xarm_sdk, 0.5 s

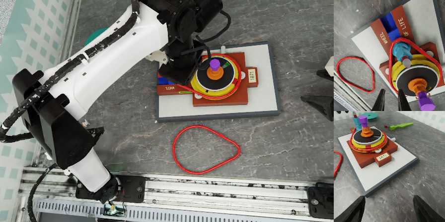R 259 -216 111, 47 75 -47, 84 -54 -1, 71. L 273 85 154, 1 1 -100, 90 -44 0, 14. Camera -1 3 712, 31 21 -93, 7 -98 -20
right.set_servo_cartesian([258.6, -215.5, 111.0, -178.6, -61.9, 56.2])
right.set_gripper_position(650)
left.set_servo_cartesian([272.6, 84.5, 154.3, 179.8, -0.9, 64.2])
left.set_gripper_position(132)

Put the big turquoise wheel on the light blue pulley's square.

right.set_servo_cartesian([258.7, -215.5, 111.3, -178.6, -61.9, 56.2])
right.set_gripper_position(656)
left.set_servo_cartesian([300.8, 119.1, 162.2, 179.8, -0.8, 51.2])
left.set_gripper_position(259)
